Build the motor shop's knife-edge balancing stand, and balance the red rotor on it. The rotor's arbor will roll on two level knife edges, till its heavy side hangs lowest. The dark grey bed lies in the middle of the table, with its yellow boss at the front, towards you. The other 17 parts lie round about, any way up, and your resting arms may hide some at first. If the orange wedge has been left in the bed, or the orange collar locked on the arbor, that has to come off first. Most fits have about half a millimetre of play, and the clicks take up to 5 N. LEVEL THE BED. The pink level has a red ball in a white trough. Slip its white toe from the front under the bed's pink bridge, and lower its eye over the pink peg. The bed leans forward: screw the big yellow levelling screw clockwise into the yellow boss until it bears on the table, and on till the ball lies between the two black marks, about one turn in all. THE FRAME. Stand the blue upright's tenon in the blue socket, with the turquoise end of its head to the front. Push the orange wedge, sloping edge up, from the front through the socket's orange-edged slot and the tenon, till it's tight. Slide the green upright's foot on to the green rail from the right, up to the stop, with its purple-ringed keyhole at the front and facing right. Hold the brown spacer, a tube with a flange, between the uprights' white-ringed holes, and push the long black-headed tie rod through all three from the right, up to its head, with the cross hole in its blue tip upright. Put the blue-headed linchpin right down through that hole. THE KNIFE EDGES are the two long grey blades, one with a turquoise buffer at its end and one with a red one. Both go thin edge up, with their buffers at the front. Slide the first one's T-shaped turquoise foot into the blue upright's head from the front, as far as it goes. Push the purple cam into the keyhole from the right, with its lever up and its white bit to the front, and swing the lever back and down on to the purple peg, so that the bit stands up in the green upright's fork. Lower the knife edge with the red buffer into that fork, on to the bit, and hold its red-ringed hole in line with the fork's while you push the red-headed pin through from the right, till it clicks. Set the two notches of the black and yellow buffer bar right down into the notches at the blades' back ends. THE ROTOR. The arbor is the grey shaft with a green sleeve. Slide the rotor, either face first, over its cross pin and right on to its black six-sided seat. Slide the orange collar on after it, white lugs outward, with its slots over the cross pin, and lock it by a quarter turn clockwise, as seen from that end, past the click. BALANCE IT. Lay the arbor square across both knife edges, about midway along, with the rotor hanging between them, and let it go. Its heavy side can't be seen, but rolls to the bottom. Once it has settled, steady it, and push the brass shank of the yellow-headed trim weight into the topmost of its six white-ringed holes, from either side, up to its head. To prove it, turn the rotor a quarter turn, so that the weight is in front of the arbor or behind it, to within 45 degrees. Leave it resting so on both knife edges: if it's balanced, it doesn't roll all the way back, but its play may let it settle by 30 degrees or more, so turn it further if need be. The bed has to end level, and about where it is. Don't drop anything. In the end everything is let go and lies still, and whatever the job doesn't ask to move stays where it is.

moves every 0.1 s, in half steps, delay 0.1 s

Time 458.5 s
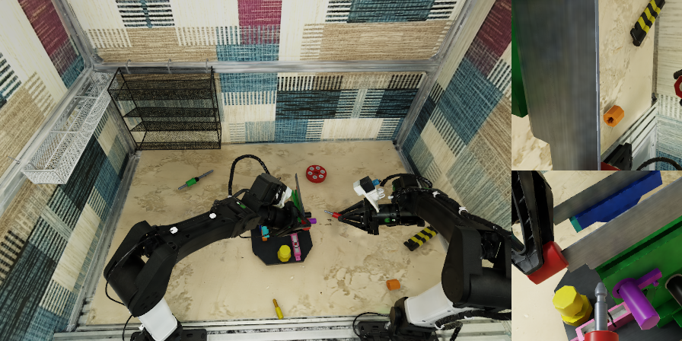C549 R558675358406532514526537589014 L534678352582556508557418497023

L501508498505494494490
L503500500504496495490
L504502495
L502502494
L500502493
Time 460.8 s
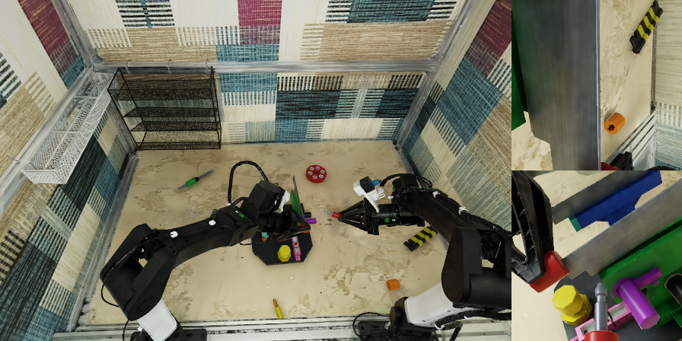C549 R558675358406532514527537589014 L534679351583554512555416497023

hold
L500498503
L500500503
L500504503
L500506503
L500512503
L499516502
L499518502
L500518503
L500514503
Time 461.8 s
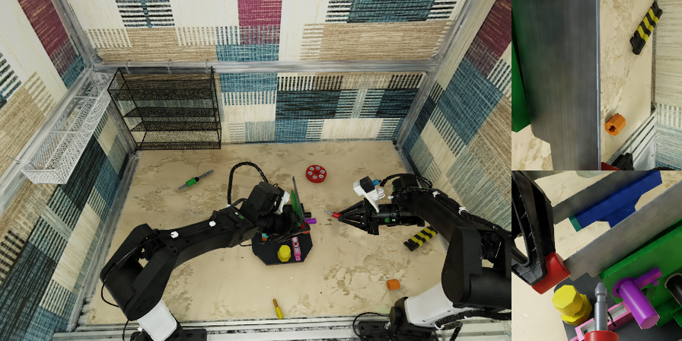C549 R558675358406532514527537589014 L534680351584553513554416496023

L500514503
L500514503
L500514503
L500514503
L500514503
L500514503
L499514502
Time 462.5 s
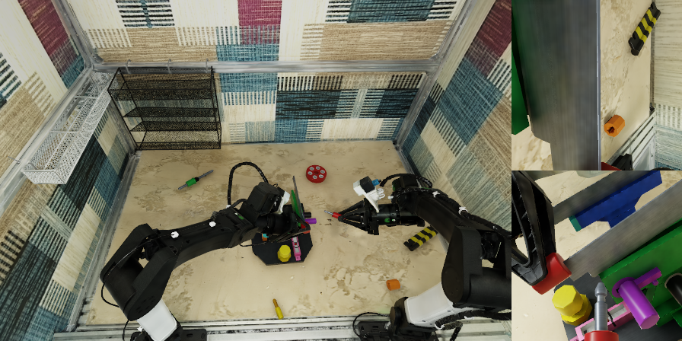C549 R558675358406532514527537589014 L534680351584553513554416496023

L499512502
L500506500
hold
hold
hold
